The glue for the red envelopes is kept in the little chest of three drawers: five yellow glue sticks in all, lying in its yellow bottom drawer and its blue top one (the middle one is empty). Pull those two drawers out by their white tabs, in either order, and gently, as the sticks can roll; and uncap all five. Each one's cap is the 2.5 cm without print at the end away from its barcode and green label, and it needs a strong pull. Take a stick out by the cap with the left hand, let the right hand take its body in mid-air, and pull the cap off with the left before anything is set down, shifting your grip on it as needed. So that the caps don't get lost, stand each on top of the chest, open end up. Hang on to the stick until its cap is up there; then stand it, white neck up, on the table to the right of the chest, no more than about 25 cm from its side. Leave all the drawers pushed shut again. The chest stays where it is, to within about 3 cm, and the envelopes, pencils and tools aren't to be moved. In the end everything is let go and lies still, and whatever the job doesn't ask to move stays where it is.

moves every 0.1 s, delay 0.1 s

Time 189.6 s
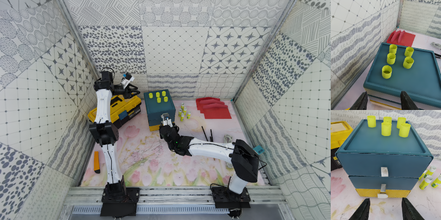C551 R497672364480538590598498522040 L451647410581538544547501412042

R500497500
R499498500
hold
hold
hold
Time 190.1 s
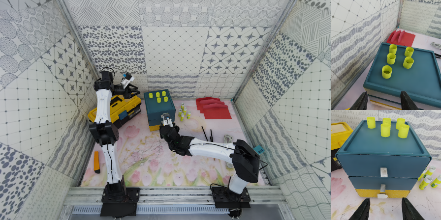C551 R497671364480538591598498522040 L451647410581538544547501412042

hold
hold
hold
hold
hold
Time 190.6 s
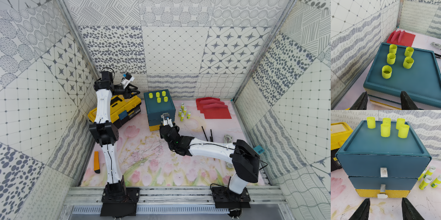C551 R497671364480538591598498522040 L451647410581538544547501412042

hold
hold
hold
hold
hold
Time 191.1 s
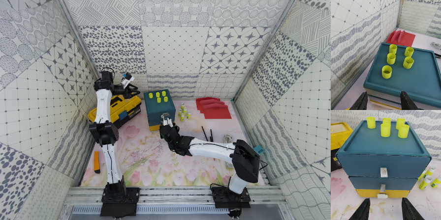C551 R497671364480538591598498522040 L451647410581538544547501412042

done
